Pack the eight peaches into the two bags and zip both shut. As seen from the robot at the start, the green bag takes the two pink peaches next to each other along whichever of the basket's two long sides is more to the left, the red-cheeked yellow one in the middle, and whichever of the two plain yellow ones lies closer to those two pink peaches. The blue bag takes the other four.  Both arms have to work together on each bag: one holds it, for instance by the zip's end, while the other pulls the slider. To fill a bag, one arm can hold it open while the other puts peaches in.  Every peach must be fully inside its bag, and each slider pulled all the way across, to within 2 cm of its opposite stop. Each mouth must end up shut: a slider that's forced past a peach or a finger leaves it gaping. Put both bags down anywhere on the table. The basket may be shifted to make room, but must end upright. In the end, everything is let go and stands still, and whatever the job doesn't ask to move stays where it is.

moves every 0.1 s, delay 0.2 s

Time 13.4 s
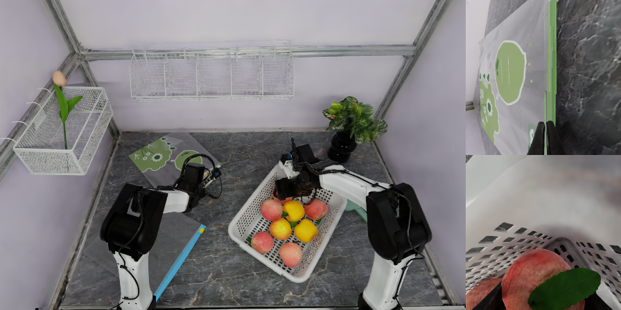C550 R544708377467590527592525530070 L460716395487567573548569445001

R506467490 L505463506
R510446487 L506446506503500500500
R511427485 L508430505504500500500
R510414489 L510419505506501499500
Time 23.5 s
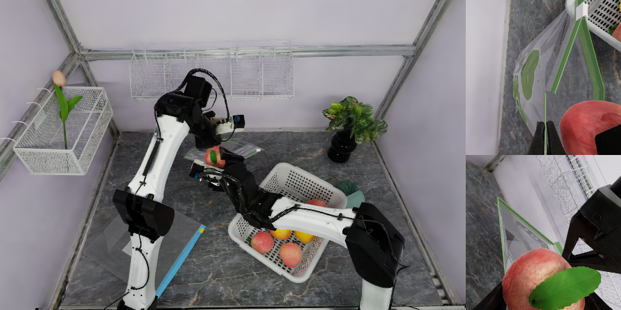C550 R488661379459519589542417537070 L489656393536585537512535407001

R502548523488500494490
R501543521489500494490
R502541519489500494490
R503538515491500495490 L500500497
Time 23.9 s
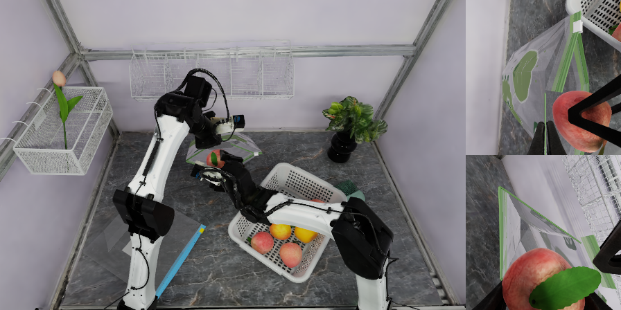C550 R488670384460528587539419543070 L489656393536585538512536407001

R505537513492501495490 L501500497
R504533508493500495490 L501499498
R502528506495500496490 L501497499
R502524506496500497522 L501497500
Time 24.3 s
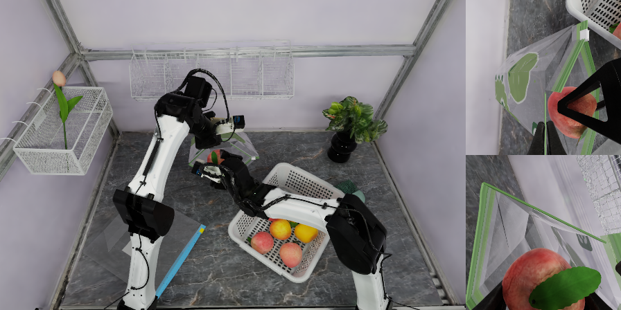C550 R488674387461533586537420548070 L489656393536586537511535407001

R503524506496500497522 L500497500
R503524506496500497516 L500497501
R503524506496500497500 L500497501
R503521505497501497500 L500497501
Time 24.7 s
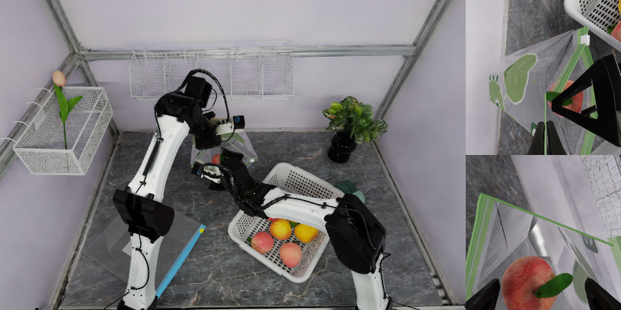C550 R488675387461534585537421549090 L489656393536586536511535407001

R502514503498500498500 L500497501
R503503494 L500497501
R505495488 L500497501
R512487474 L500497501
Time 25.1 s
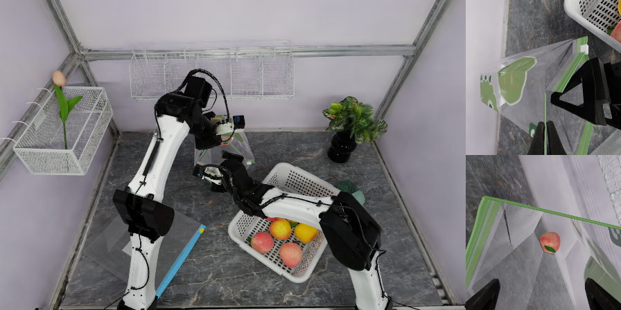C550 R488680388462538584535421551090 L489656393537586536512534407001

R519478461 L500498501
R524462449
R522450442503501503500
R530457446496502501500
